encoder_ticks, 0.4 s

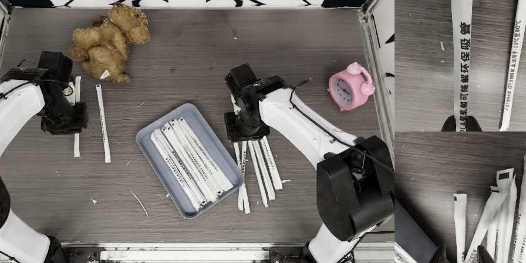R joints 26 109 76 -56 -6 19, 308 -140 50, -3 9 -100, 12 -99 -9, 27. L joints -3 106 74 -58 -2 -10, 323 287 56, -4 3 -100, 11 -99 -3, 8. Camera 52 -29 843, 32 0 -95, 0 -100 0
2344,3288,2914,1413,1983,2265,27,2016,3256,2892,1390,2026,1934,8

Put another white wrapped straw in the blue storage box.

2343,3292,2910,1418,1981,2267,27,2014,3243,2902,1386,2036,1932,6
